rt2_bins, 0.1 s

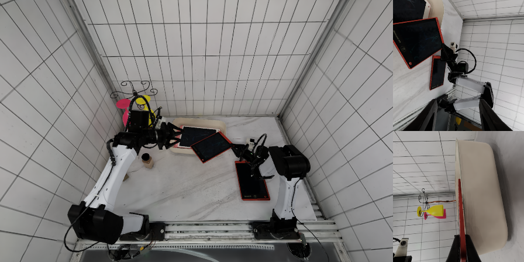R 422 -154 89, 68 72 -11, -10 -6 -99, 5. L 313 124 331, 34 -83 -44, 16 -41 90, 50. Camera -119 51 892, 63 0 -77, -1 -100 -1

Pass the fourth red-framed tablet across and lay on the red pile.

0 127 128 131 127 128 128 255 128 128 128 128 128 128 118
